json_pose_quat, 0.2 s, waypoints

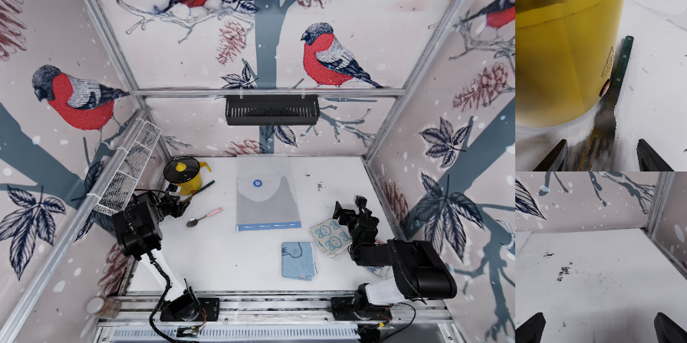R 364 -331 108, 97 -12 -23, -13 -99 -2, 91. L 441 425 28, 74 -42 -53, -48 -88 3, 61. Camera -98 64 897, 64 0 -77, -1 -100 0
{"right": {"position": [0.364, -0.331, 0.108], "rotation": [0.033, 0.782, -0.055, 0.620], "gripper": 0.091}, "left": {"position": [0.441, 0.425, 0.028], "rotation": [0.134, 0.848, -0.209, 0.468], "gripper": 0.061}}

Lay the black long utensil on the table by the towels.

{"left": {"position": [0.444, 0.418, 0.013], "rotation": [0.122, 0.844, -0.216, 0.476], "gripper": 0.060}}
